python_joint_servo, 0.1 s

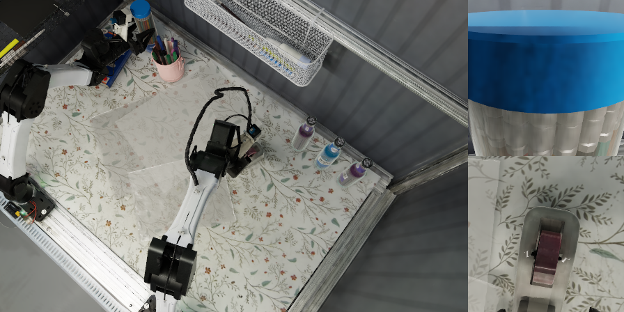R joints 20 121 102 -43 16 27, 500 -164 111, 51 -10 -86, -19 -98 0, 45. L joints 9 140 88 50 16 0, 656 361 118, 99 -13 -4, -13 -99 0, 58. Camera 244 -343 1120, 23 18 -96, 62 -78 0
right.servo_j([0.351, 2.114, 1.779, -0.747, 0.286, 0.475])
right.gripper.move(0.045)
left.servo_j([0.156, 2.448, 1.530, 0.880, 0.278, -0.001])
left.gripper.move(0.058)

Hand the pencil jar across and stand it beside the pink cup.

right.servo_j([0.352, 2.114, 1.773, -0.753, 0.288, 0.476])
left.servo_j([0.167, 2.476, 1.542, 0.933, 0.272, -0.012])
left.gripper.move(0.017)
